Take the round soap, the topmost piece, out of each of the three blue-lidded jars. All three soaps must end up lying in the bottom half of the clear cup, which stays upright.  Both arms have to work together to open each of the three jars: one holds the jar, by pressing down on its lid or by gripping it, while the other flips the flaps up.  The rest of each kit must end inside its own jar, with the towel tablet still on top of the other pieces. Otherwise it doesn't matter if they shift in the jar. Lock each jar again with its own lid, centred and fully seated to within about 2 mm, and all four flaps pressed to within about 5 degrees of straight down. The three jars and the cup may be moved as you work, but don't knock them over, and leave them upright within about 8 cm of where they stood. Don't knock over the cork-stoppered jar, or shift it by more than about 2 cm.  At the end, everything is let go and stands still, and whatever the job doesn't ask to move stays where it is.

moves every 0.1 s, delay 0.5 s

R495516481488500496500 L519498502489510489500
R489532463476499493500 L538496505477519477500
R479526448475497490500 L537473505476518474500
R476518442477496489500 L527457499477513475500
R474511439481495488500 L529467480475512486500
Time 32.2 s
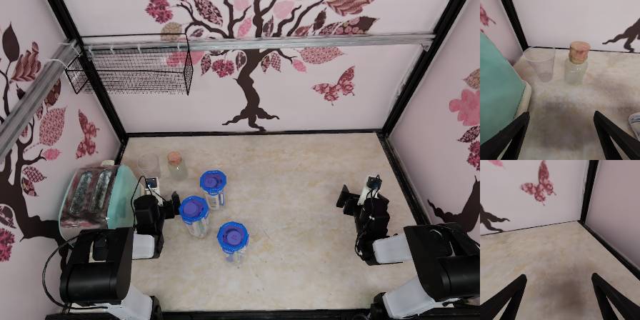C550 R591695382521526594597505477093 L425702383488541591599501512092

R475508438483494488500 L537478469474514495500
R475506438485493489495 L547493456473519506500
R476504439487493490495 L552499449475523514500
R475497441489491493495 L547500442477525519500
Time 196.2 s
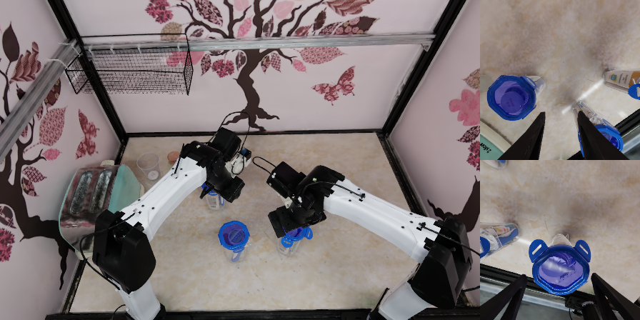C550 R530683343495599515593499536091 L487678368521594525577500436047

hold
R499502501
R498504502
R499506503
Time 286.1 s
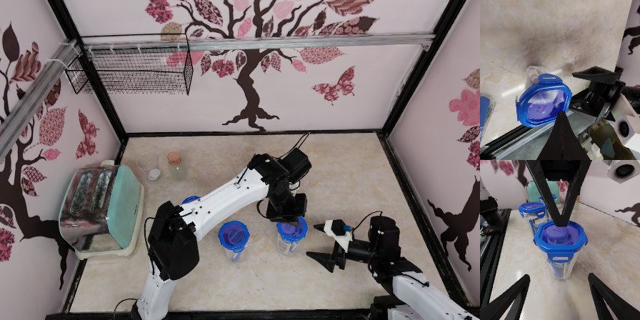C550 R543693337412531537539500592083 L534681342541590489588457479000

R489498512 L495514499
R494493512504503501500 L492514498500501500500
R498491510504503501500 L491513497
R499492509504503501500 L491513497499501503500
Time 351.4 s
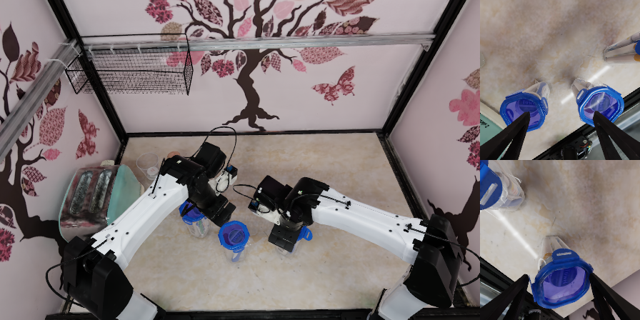C550 R526687343502597525545477586086 L476678352516597519577500436091

R503491484485497503500
R500486484481496505500
R499481485480496507500
R499479498485498507500
R498476507491500508500
R497480509496499506500
R497484506499497505500
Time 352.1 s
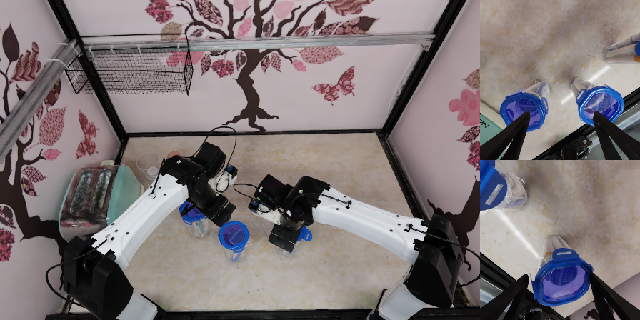C550 R526686341500598520545482587086 L476678352516597519577500436091

R498490505500496503500
R499491508501496502500
R501492511502498502506
R501492512502498502506
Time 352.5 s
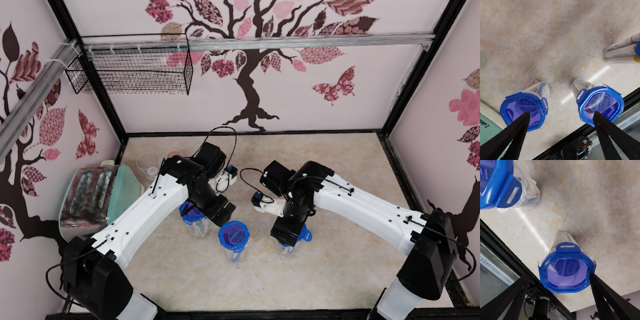C550 R526683341495600505548498588086 L476678352516597519577500436091

R500490511503498502500
R498490509503498502500
R497490507503498502500
R497489507503498502500
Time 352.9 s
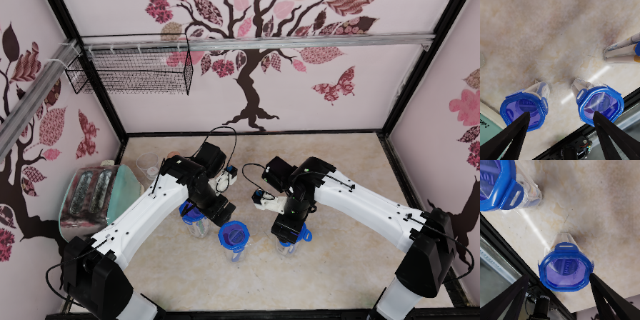C550 R527683341494600502547501588087 L476678352516597519577500436091

R497489507503498502500
R497489507503498502500
R498491506503498502500
R500495503
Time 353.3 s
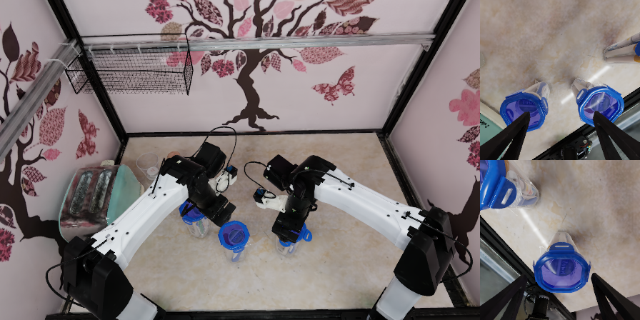C550 R527683342494600502547502588091 L476678352516597519577500436091

R501498501
R501498501
R501498501
R501498501
hold
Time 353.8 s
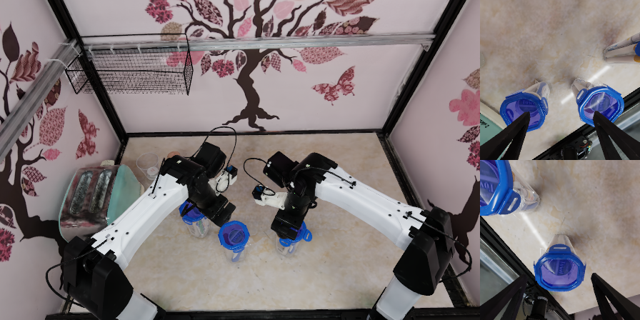C550 R526681344492600504546501589091 L476678352516597519577500436091

hold
hold
hold
hold
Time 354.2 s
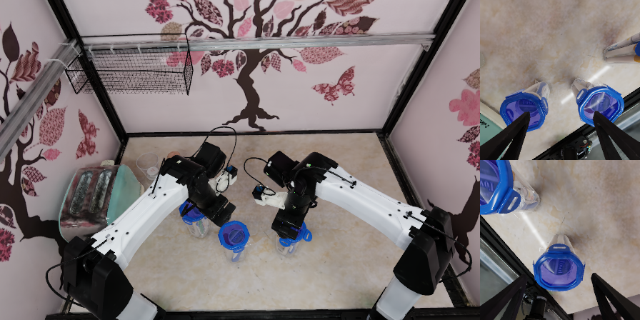C550 R527681344492600504545500589091 L476678352516597519577500436091

hold
R500504499500501500500
R500510499500503500500
R500510499
R501509498
R500505499
R499504499
R500504498
R500504498
R500503498
hold
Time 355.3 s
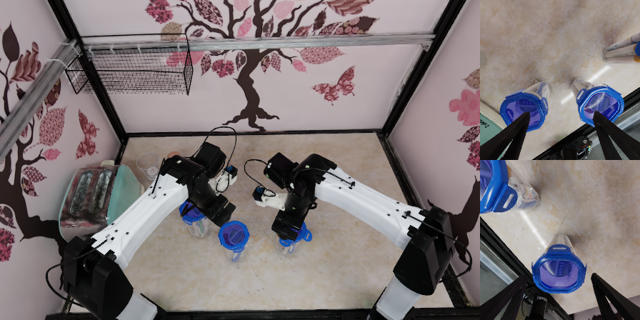C550 R527683344492600503546501589091 L476678352516597519577500436091

hold
hold
hold
hold
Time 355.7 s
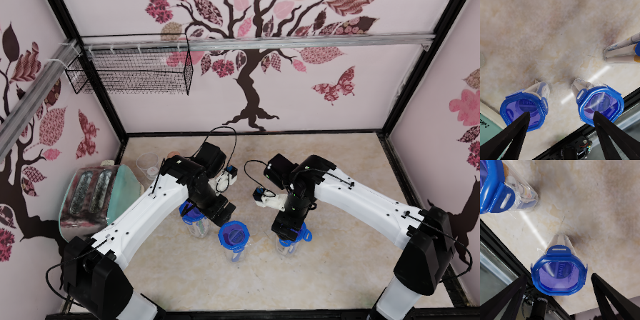C550 R527684344493600503547501588091 L476678352516597519577500436091

hold
R498507502501500501500
R496513504502501502500
R497516503501501501500
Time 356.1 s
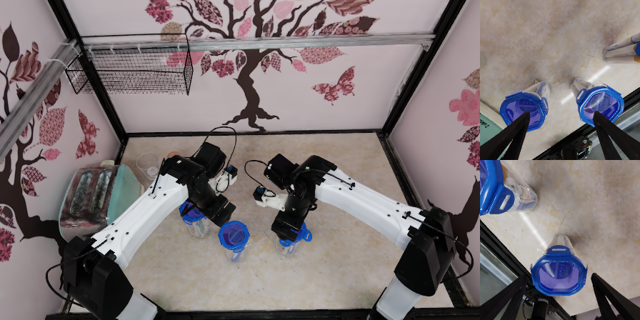C550 R527684344492600503548501588091 L476678352516597519577500436091

R497514503
R498510502500501500500
R499510501
R499508500
R499507500
R500506500
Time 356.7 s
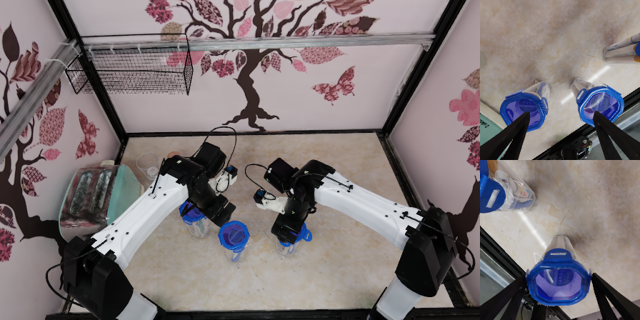C550 R527687344492600504549500587092 L476678352516597519577500436091

R500505500
R500505500
R500505500
R500505500
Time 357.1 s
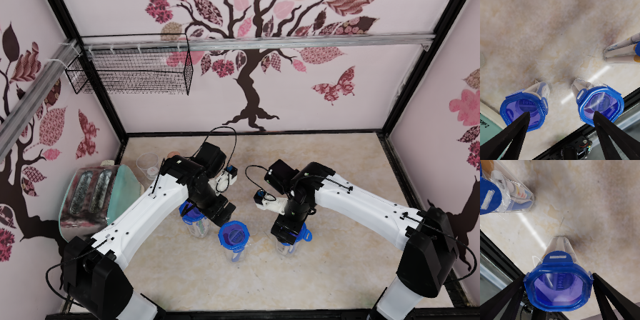C550 R527688344491600505549500587092 L476678352516597519577500436091

R500504500
R500503500
R500503500
hold
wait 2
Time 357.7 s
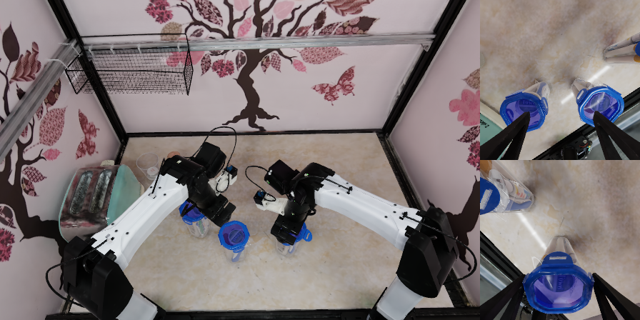C550 R527689344491600505549500587092 L476678352516597519577500436091

hold
R500499500500500500486
R500499500500500500486
R500499500500499500490
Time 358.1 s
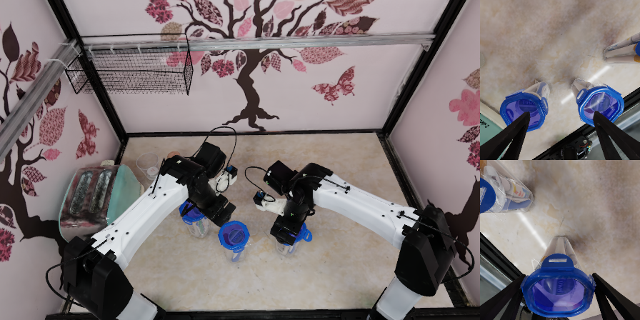C550 R527690344492600504549500587092 L476678352516597519577500436091

R500499500500499500491
R500499500500500500491
hold
hold
hold
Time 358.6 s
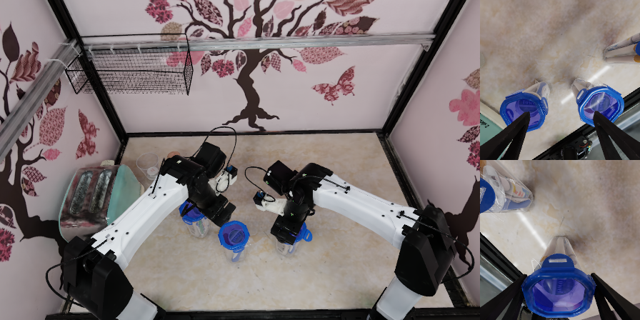C550 R527690344492600504549500587088 L476678352516597519577500436091

hold
R499499501500500500514
R499499501500500500505
hold
R499498501
R499497501
R499498500
R501499499 L499500498498495500500
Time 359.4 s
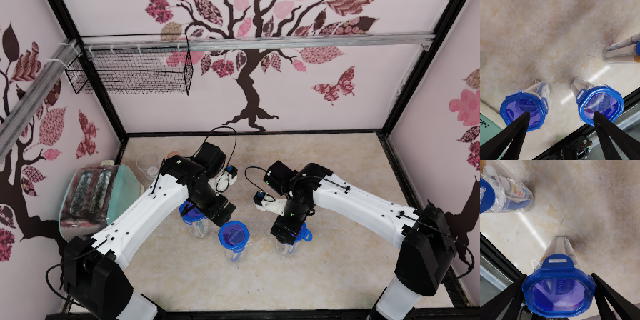C550 R527690344492600504549500587090 L476678352516597519577500436091

R503500497499500499500 L497501496497489500500
R505497495498499498500 L503497493496483497500
R507494493497499497500 L510493491495479495500
R508486492497500497500 L516491489495478492500
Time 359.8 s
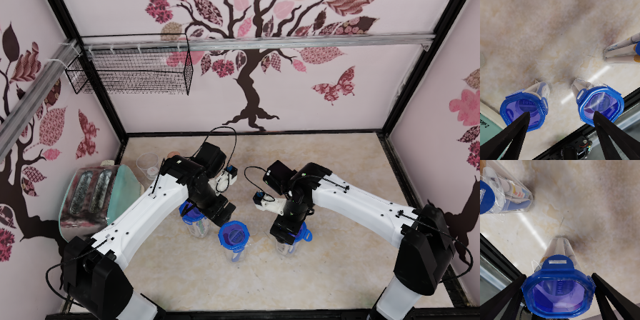C550 R527690344492600504549500587091 L476678352516597519577500436091

R508480492497500497500 L519489487495478491500
R500471501501503501500 L519491488495479492500
R492465510505505504500 L520491488496481493500
R507470510508512506500 L533491490497487496500
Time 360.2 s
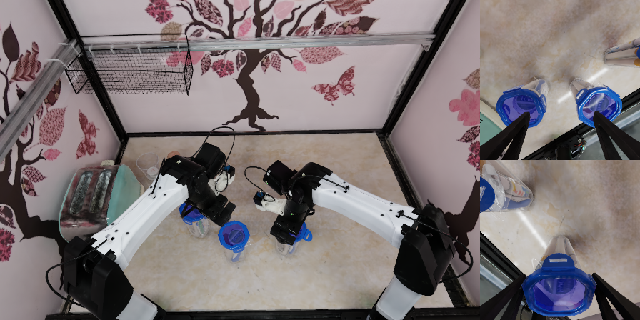C550 R527690344493600503549501587091 L476678351515597517583497444091

R526479506509518506500 L545492492498493499500
R547489496509522507500 L559494497500498502500
R558489493513523509500 L563499499501501504500
R559492491515522512494 L562501501503503506500
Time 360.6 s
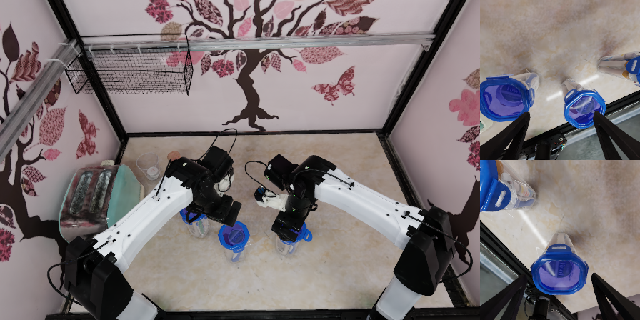C550 R527682344493600504550500587092 L480677348516597515592491461091

R558497490515520514494 L560502502504504506500
R556501491515519515493 L556504503506505506500
R553504491514517516500 L553506503507505506500
R550505493514519513500 L548510502506505505500
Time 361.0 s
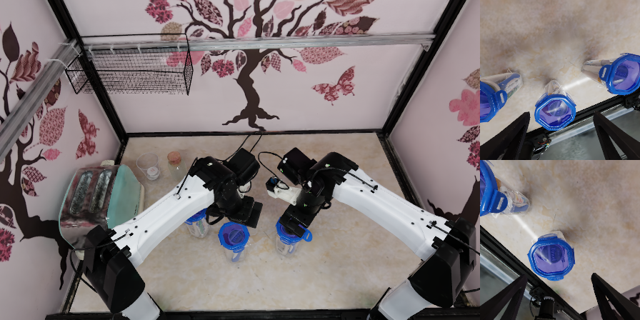C550 R535676344488599511563498578092 L496676345517598513593489464091

R549506496513520511500 L545512501506505504500
R529504500509512507500 L526509501504503504500
R510502503506503504500 L511503501503501503500
R494500505504496503500 L500498501502499502500
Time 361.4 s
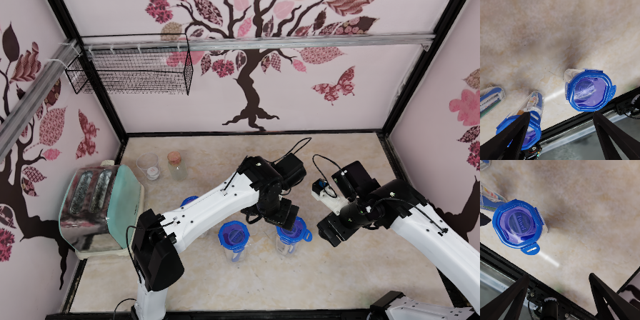C550 R558676339483594529581497559084 L518678345514598515590494456091

R493502505503496502500 L498496502
R495502505503497502500 L499496502
R495501504503497502500 L500496502
R496501503503497501500 L500497502
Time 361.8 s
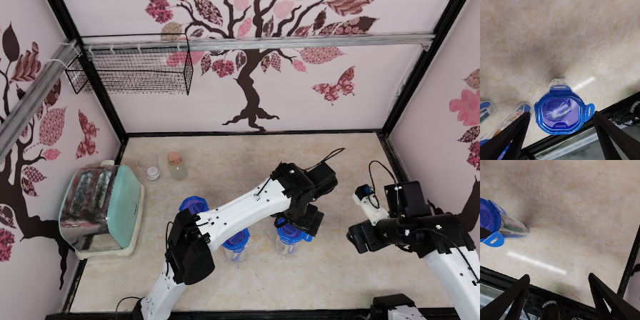C550 R575677336484589543593499536084 L532682345512598518586498450091

R497500503
R499500502
hold
hold
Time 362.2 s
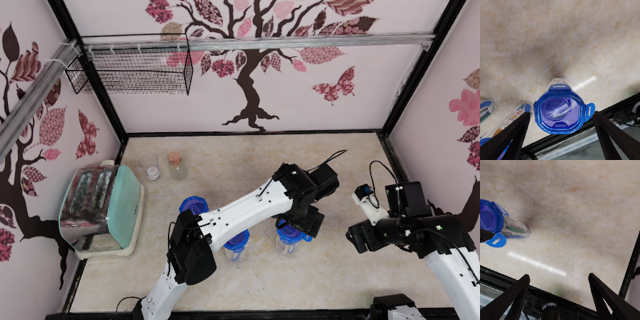C550 R574677336482588543593500538084 L532682345511598518587500450091

hold
hold
hold
hold
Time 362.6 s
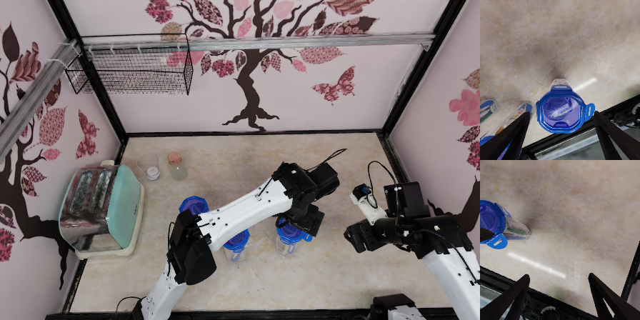C550 R573678337480587544592500540084 L532681345511597520587501451091

hold
L502501498
L504502497
L506501496500500500494
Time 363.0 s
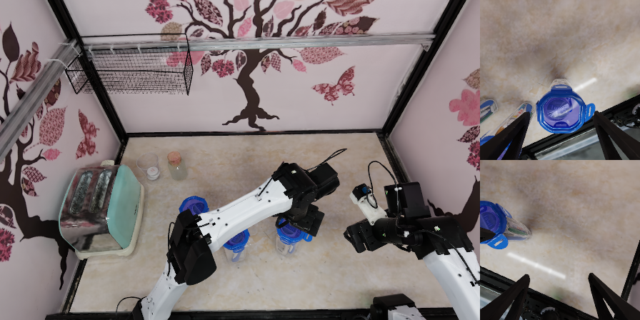C550 R573677337480587545591500540084 L532681345510597520587501451091

L507500496500501500494
L505499496
L502499497
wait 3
L502502500
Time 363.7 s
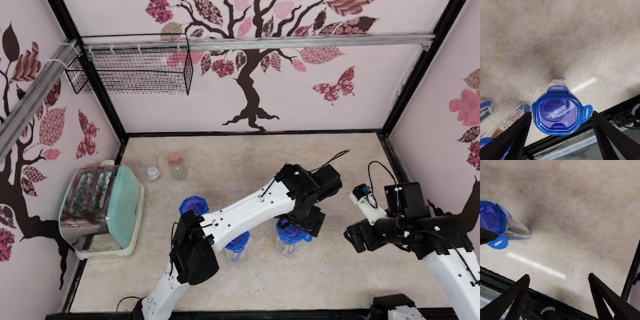C550 R573677337480587545591500540084 L533682345511597520587501451086

L503504501501500499500
L503506501
L502508501
L499508501
L498505501501500500500
L495502501502499502500
L493504500502499504500
L490505500503499507500
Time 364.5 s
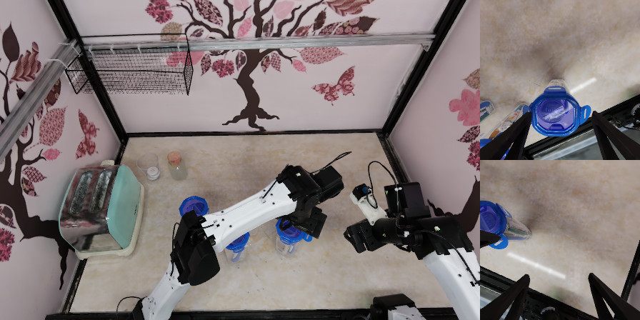C550 R573677337480587545591500540084 L534683344510597520587501450086

L488506500504499510500
L487507499505499513500
L488507499506499516500
L497508500506500514500
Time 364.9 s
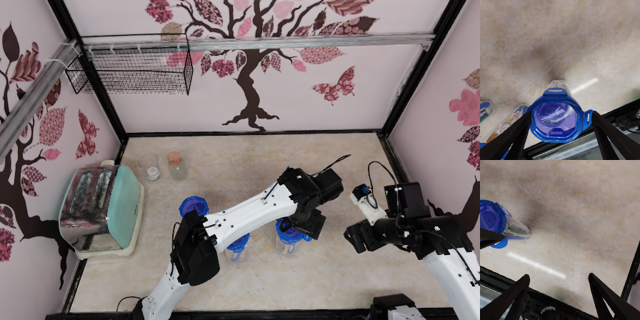C550 R573677337480587545591500540084 L534685344509597521587503451086

L505511500505501512500
L502510501503500509500
L496508501502500507500
L491504500500499505500
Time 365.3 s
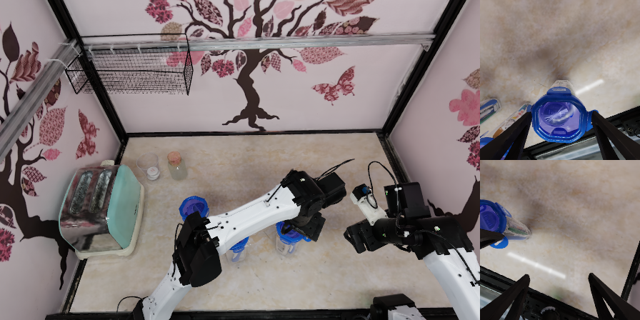C550 R573677337480587545591500540084 L533685344503597526587510451086

L493503499500499503500
L494503500
L494503500
L494503500
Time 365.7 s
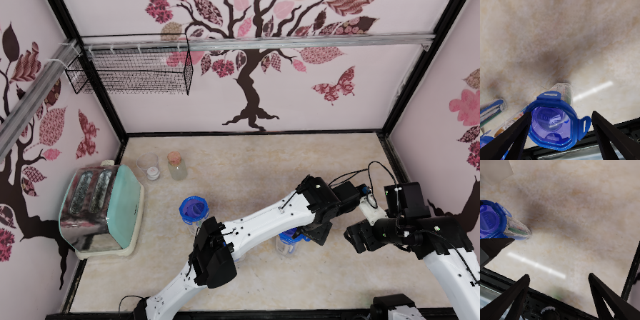C550 R573677337480587545591500540084 L536687344496595531585520451086

L495503499
L497502498
L500501497
L501500497497500499500
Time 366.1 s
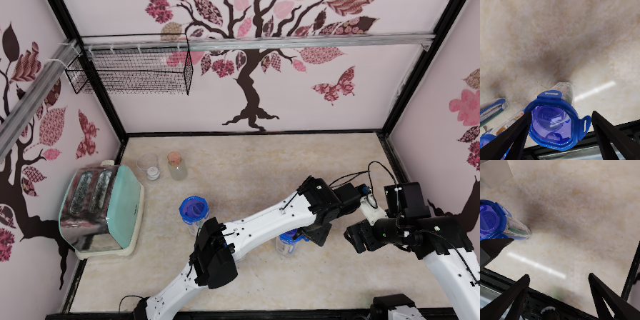C550 R573677337480587545591500540084 L535687344494595532584522451086

L501500497497500499500
L501500497497500499500
L501500497497500499500
L501500497
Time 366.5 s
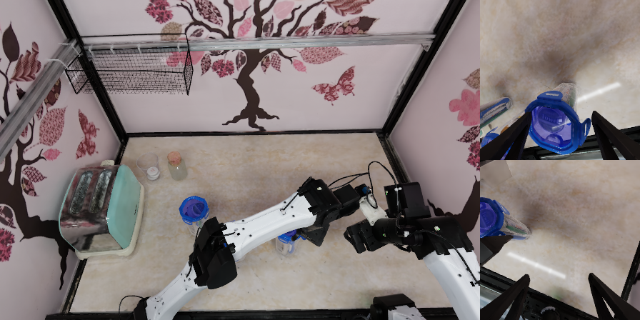C550 R573677337480587545591500540084 L534687345491594534584525452086

L501501498
hold
hold
hold
hold
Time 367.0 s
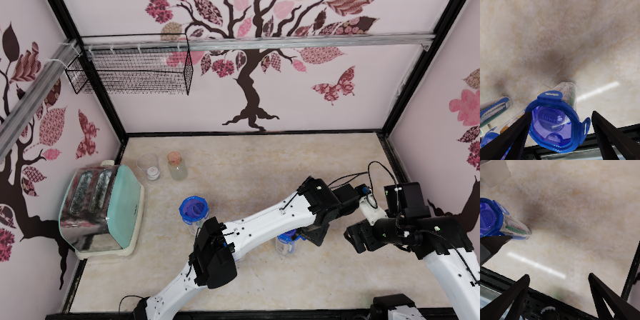C550 R573677337480587545591500540084 L534687344492594533584524452086

hold
hold
hold
L503495498497501495500
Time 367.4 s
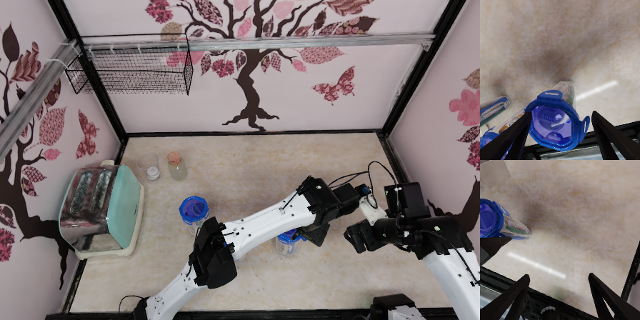C550 R573677337480587545591500540084 L534687344493595532584523451086

L507490496494502491500
L509484496492502486500
L511479496491502483500
L503476498493501484500
L496474502496500486500
L498475504500501489500
L504477506504502491500
L506480508506503492500
L503482509507502493500
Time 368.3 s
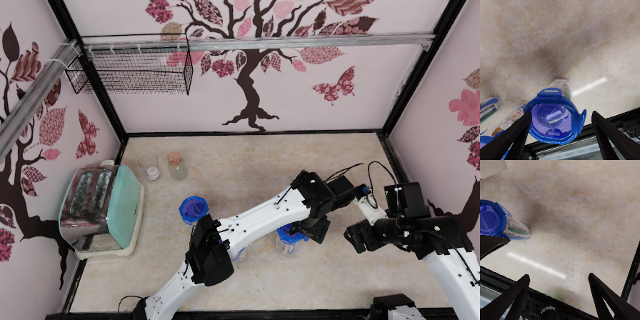C550 R573677337480587545591500540084 L535686343501597522586511450086

L498484510507502494506
L494483511507501495506
L495484511507501496500
L499483510507501496500
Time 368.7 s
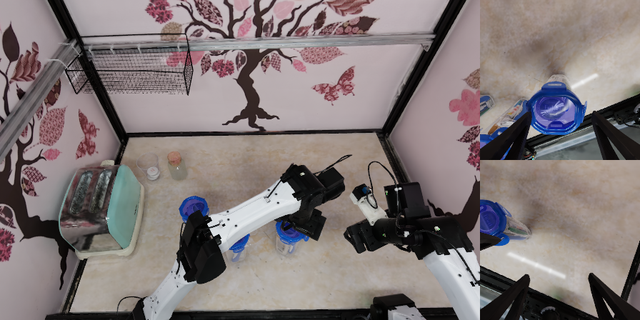C550 R573677337480587545591500540084 L533684342506599515587502451086

L501483509507501496500
L502482508507501495500
L502482508507501495500
L502482508507501495500
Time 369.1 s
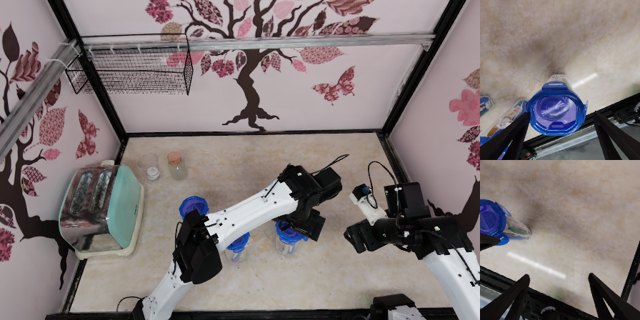C550 R573677337480587545591500540084 L532685343507599514587501451091

L502483508507501496500
L501487507506501497500
L500493506504500499500
L500499504
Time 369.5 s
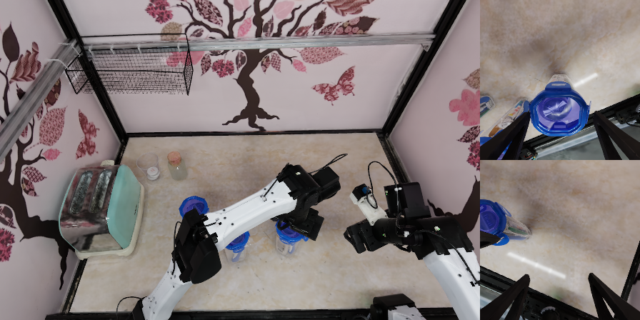C550 R573677337480587545591500540084 L531685343506599514587501451091

L499502502
hold
hold
hold
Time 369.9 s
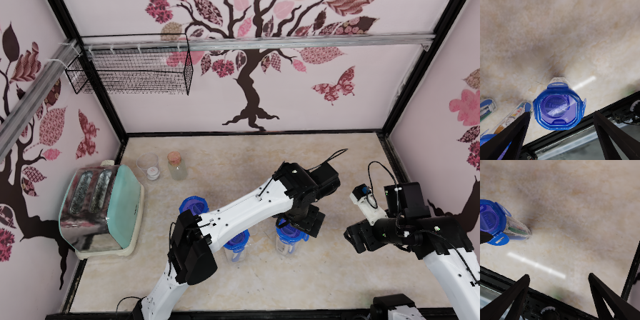C550 R573677337480587545591500540084 L532681344511598519587500450091

hold
hold
L499507501
L498512502499498500500
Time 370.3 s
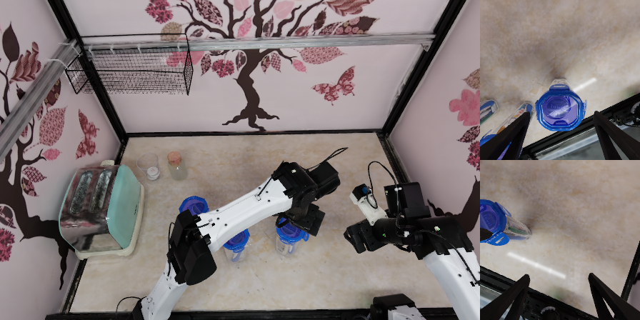C550 R573677337480587545591500540084 L532680345511597520587501450091

L499510502
L501501502
L503494501501499497500
L503494500
L502494500
L501494500
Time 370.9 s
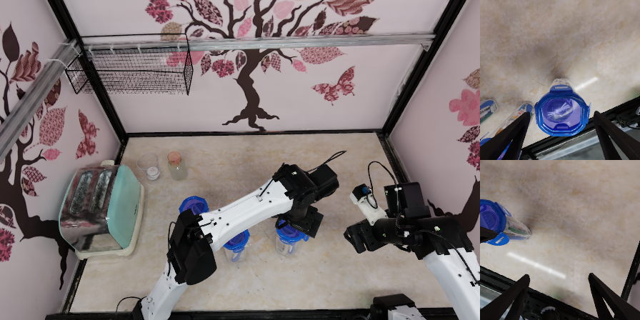C550 R573677337480587545591500540084 L531684345509598519587502450091

L501494500
L501494500
L501496500
L501498500
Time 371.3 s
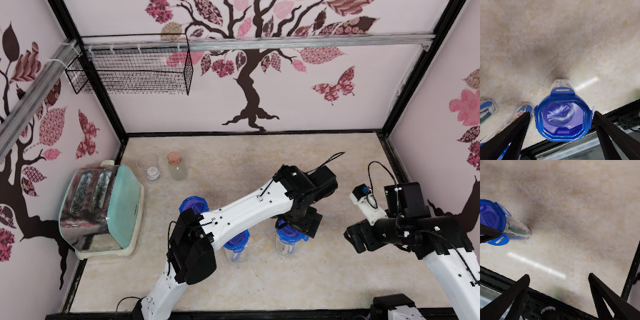C550 R573677337480587545591500540084 L531685346509598519587502451091

L501499500
hold
hold
hold
hold
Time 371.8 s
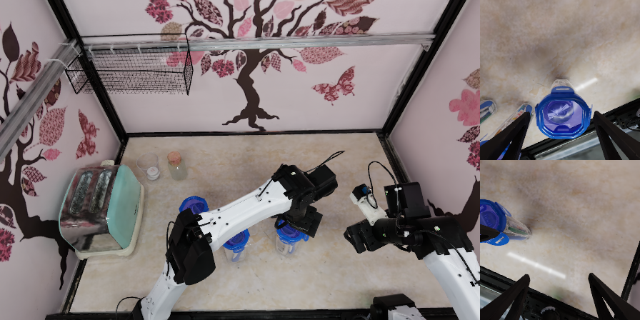C550 R573677337480587545591500540084 L531684346510598520587501451091

L501499500
L501499499
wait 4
L502507501501499499500
L505513502502499498500
L502517501501499499500
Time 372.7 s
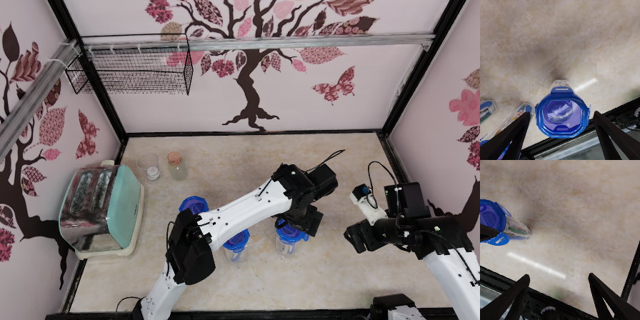C550 R573677337480587545591500540084 L531683346510597520587501452091

L500519499500500501500
L499516499
L498513498
L496511498
L496511498499500503500
L496511498499500504500
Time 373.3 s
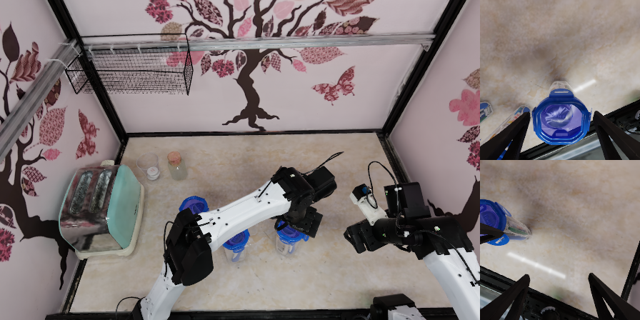C550 R573677337480587545591500540084 L532686346512597520588499452091

L496510498499500504500
L496511498499500504500
L496511498499500504500
L496510498499500504500
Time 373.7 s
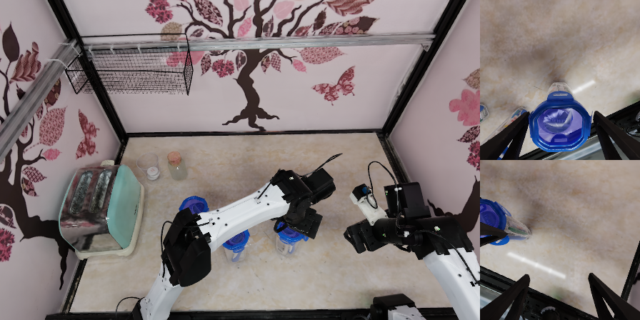C550 R573677337480587545591500540084 L532687346513597521588498452091

L496510498499500504500
L496510498499500504500
L496509499499500504500
L497508500499500503500
L498506500
L498505500
L499504500
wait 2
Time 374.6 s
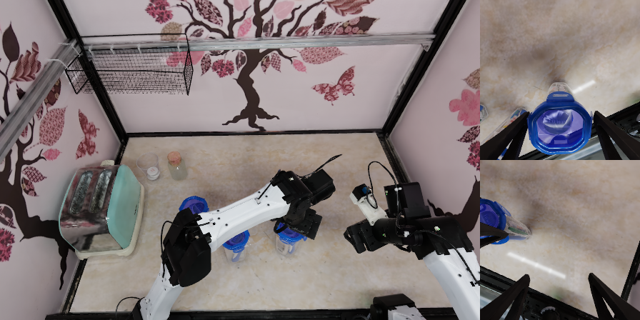C550 R573677337480587545591500540084 L532688346513597521588498453091

L500497501
L501497501
L501497501
L501497501
